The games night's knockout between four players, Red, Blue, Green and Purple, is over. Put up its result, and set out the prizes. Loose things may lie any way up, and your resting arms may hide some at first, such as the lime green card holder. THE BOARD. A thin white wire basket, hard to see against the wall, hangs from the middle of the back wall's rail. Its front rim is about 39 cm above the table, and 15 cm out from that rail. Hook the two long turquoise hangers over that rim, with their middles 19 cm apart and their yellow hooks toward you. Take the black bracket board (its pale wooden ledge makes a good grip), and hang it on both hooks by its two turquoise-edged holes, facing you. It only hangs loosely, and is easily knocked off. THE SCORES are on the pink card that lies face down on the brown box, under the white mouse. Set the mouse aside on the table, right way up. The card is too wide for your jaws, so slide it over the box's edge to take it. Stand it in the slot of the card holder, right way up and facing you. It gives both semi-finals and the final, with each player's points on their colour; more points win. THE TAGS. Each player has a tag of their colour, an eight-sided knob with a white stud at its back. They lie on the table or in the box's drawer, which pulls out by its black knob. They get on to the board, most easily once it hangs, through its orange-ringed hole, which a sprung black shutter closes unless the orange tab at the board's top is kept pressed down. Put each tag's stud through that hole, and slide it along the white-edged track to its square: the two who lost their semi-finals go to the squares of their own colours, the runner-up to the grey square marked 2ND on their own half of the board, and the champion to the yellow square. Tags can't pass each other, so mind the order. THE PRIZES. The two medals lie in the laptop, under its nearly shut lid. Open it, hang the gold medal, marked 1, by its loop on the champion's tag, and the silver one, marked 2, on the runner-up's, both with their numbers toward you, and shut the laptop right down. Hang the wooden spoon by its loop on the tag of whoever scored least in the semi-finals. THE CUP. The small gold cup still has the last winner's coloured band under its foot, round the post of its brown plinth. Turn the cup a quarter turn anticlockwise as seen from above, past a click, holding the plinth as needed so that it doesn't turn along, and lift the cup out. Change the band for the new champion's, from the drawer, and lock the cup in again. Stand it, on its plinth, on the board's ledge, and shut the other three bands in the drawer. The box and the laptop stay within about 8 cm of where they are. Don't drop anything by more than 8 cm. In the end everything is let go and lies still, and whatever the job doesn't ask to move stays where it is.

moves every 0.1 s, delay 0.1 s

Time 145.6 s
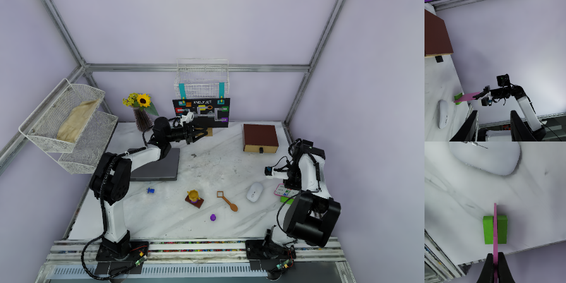C551 R587693340504600505532494595004 L496653386599494510496402480032

R500500500
R500500500500500500497
R500499501
hold
R500502501
R500504501
R500506501
R500508501
R500508501
R500508501
R500508501
R500508501
R500508501
R500508501
R500508501
R500508501
R500510501
R500512501
R500514501
R500517501
R500516501
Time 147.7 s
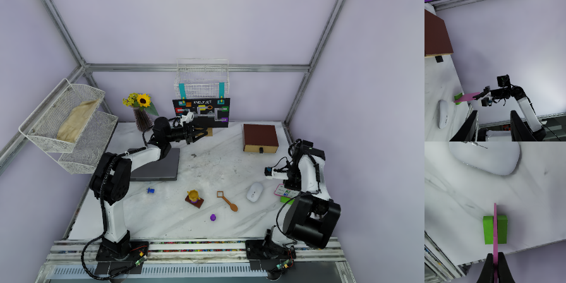C551 R587693340504600506532493594004 L496653386599494510496402480032

R500500500500500500497
hold
R500499501
hold
R500500501500500500531
R500500501500500500531
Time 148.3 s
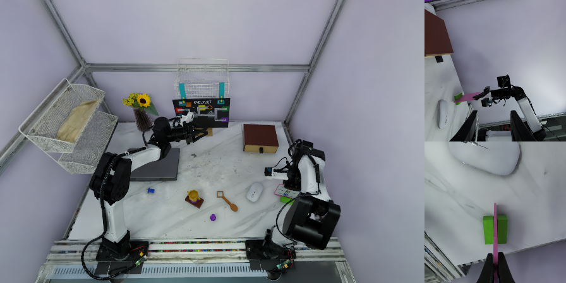C551 R587693340504600506532493594013 L496653386599494510496402480032

R500499501501500500521
R500498501
R500498501
R500498501
R500498501
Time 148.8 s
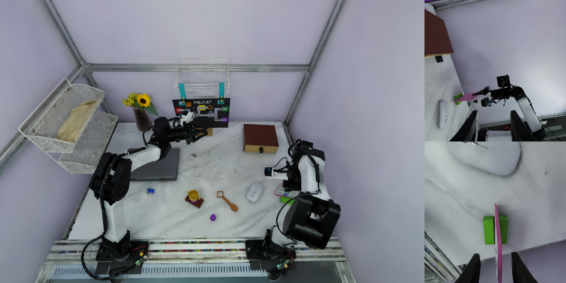C551 R587694340504600506532493594034 L496653386599494510496402480032

R500498501
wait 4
R499484500500505500500
R499471500499510501500
R496469520500526501500
R491478536500539503500
R484501548496546505506
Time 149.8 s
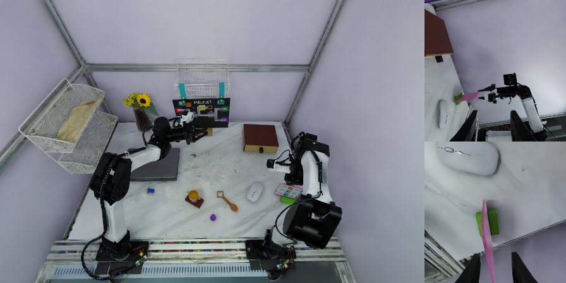C551 R588682348507599512548486587034 L496653386599494510496402480032

R483518552494549506506
R483525553493550505506
R484526554494550504500
R485525555494550502500
R485525553494550502500
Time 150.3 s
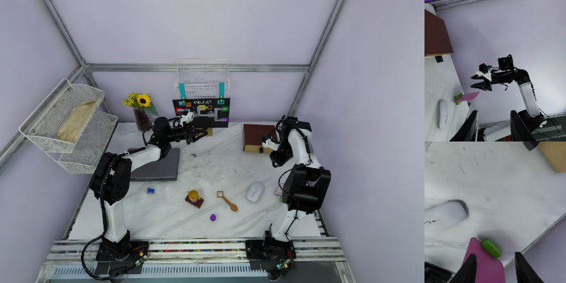C551 R582689370506600504587493549042 L496653386599494510496402480032

R485526553494547501506
R486528553494544501506
R488527552497536501505
R490527550499530501500
R492528530497522501500
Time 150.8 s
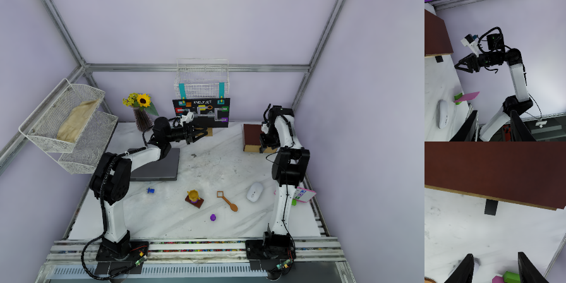C551 R577697395505600503600495503049 L496653386599494510496402480032

R494530515495515500500
R496525499493509500500
R498519497494505500500
R499514498496503500500
R499512499496501499500
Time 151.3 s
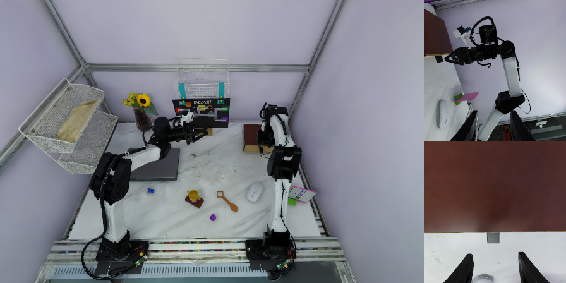C551 R575701398505600501599495490049 L496653386599494510496402480032

R499512499496501499500
R500512499496500499500
R500513498496500499500
R500509498
R500503499
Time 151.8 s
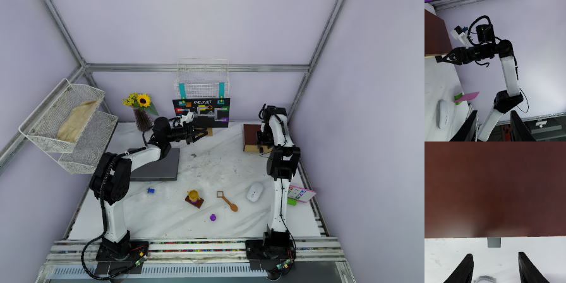C551 R575704398504600498599496490049 L496653386599494510496402480032

hold
hold
hold
hold
hold
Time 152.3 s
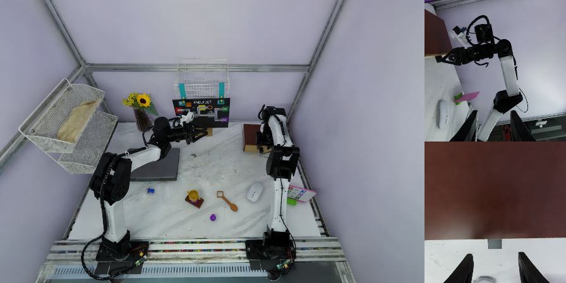C551 R575704398505600497599495490049 L496653386599494510496402480032

R500507500
R500513500
R500517499
R500510500
R500505503504500500500
R500501505505500500500
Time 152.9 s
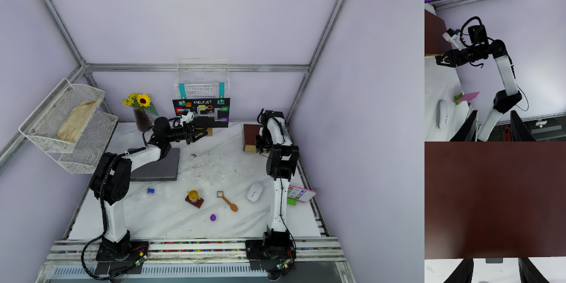C551 R575711397505600494599495490049 L496653386599494510496402480032

R499501504504500500500
R499497505505500500500
R499497504505500500500
R499498502504500500500
R499494502504500500500
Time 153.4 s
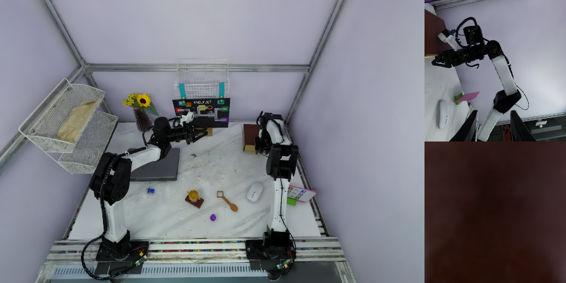C551 R575716396505600493599495490049 L496653386599494510496402480032

R499489504505500500500
R499488503505500500500
R499488503504500500500
R499487503505500500500
R499488503504500500500
